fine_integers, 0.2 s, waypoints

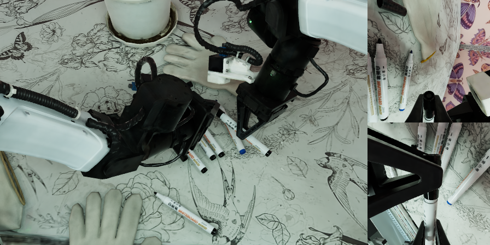R 248 -83 82, -38 33 -86, 66 -55 -51, 12. L 287 -24 81, 65 -57 -50, 38 -33 86, 13. Camera -108 -5 703, 51 4 -86, 7 -100 0
24814,-8282,8201,-23931,-11118,2917,1214,28724,-2359,8084,19484,8874,5137,1325

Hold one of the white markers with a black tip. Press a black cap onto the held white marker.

24946,-8299,8190,-24026,-11128,2893,0,28603,-2642,8072,19575,8959,4957,0
